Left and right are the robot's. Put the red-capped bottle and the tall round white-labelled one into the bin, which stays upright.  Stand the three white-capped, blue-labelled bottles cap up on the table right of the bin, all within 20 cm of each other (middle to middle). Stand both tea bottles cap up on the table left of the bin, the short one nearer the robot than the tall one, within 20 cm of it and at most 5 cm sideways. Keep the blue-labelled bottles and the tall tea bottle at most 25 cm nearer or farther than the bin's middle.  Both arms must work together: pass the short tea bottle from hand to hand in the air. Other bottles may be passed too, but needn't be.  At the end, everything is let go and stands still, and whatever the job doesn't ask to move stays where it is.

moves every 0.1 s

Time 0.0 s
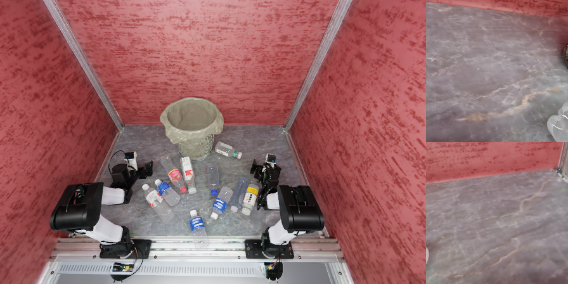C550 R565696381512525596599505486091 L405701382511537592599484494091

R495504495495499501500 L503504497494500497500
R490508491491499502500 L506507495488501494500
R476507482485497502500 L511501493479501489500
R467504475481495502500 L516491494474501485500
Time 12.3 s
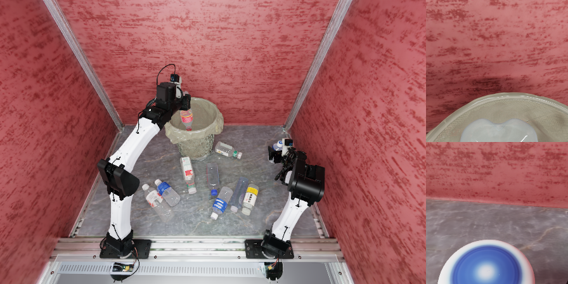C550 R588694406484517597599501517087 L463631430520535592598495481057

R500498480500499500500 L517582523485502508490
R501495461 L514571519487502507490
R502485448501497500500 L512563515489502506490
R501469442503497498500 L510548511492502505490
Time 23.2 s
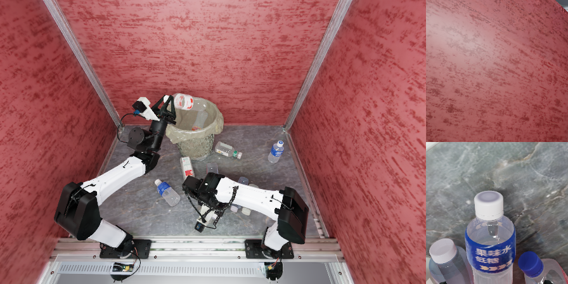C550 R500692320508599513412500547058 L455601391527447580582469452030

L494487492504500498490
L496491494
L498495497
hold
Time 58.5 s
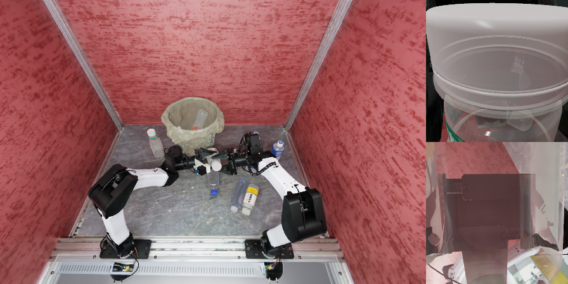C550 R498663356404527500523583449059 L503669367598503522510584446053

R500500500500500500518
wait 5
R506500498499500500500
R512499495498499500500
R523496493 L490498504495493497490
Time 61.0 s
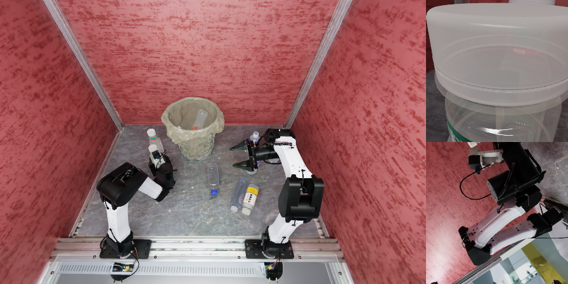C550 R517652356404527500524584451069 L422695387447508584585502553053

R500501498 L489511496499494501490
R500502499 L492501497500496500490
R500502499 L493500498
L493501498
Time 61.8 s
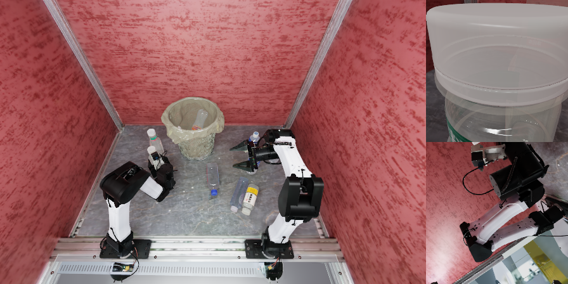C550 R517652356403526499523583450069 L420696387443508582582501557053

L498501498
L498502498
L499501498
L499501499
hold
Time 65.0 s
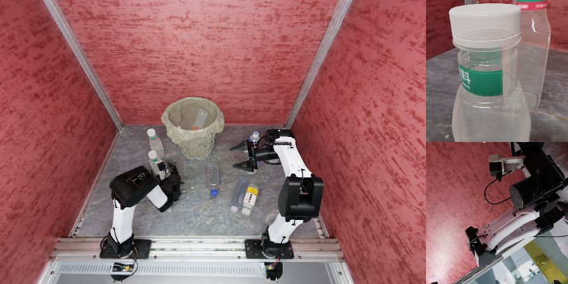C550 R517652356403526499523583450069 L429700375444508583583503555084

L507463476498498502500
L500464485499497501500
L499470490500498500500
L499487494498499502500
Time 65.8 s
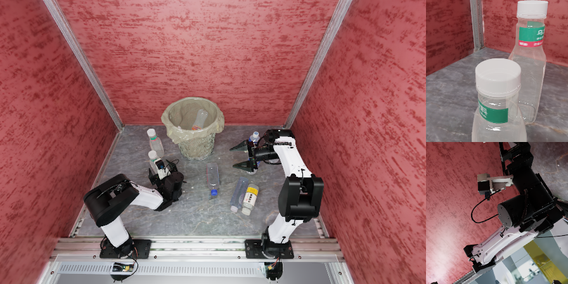C550 R517652356403526499523583450069 L430689370443508582582502557084

L501495498
L501495498
L500496499
hold
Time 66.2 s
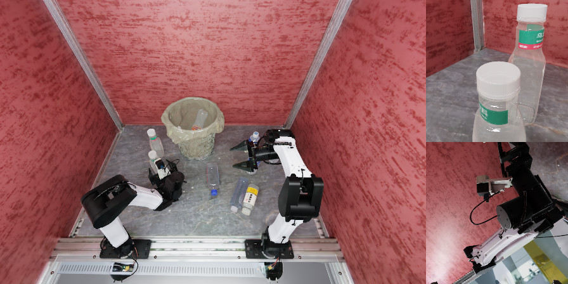C550 R517652356403526499523583450069 L430688370443508582582502557084

hold
hold
hold
hold
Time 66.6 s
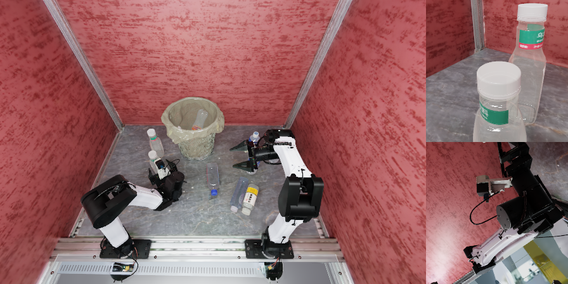C550 R517652356404526499523583450069 L430688370443508581582502558084

hold
hold
hold
hold
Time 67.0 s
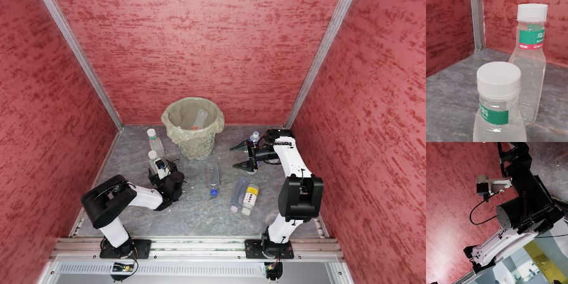C550 R517652356404526499523583450069 L430688370443508581582502558084

hold
hold
hold
hold
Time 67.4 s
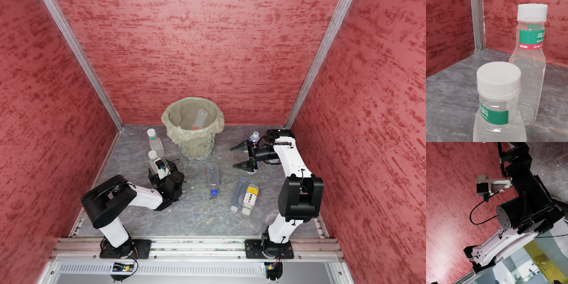C550 R517652356404526499523583450069 L430688370443508581582502558084

hold
hold
hold
hold
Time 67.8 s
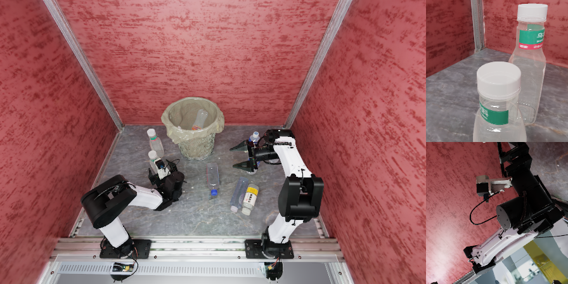C550 R517652356404526499523583450069 L430688370443508581582502558084

done
